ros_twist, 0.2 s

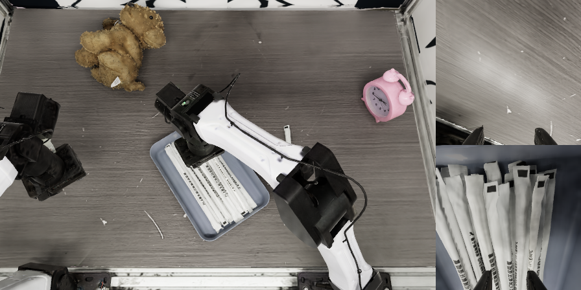R 290 3 56, -4 -2 -100, 50 -87 -1, 27. L 216 282 121, -2 0 -100, 55 -84 -1, 40. Camera 52 -29 843, 32 0 -95, 0 -100 0

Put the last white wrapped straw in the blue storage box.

right_twist: {linear: {x: -0.011, y: -0.102, z: 0.041}, angular: {x: 0.01, y: -0.03, z: -0.23}}
right_gripper: {position: 0.027}
left_twist: {linear: {x: 0.000, y: 0.000, z: 0.000}, angular: {x: 0.00, y: 0.00, z: 0.00}}
left_gripper: {position: 0.040}
